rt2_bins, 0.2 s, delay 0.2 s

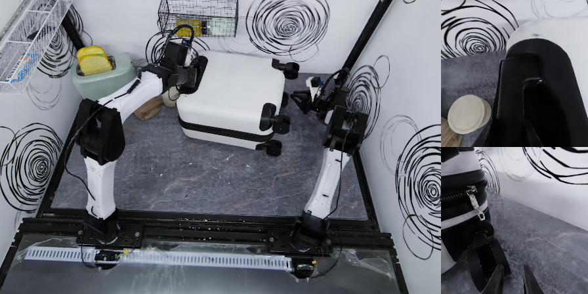R 594 -348 55, 62 77 -16, 77 -63 -9, 22. L 547 91 196, 74 -16 -65, -22 -98 0, 29. Camera -176 -43 894, 51 0 -86, 3 -100 2

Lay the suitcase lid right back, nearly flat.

0 122 123 129 109 134 120 76 128 128 128 128 128 128 185
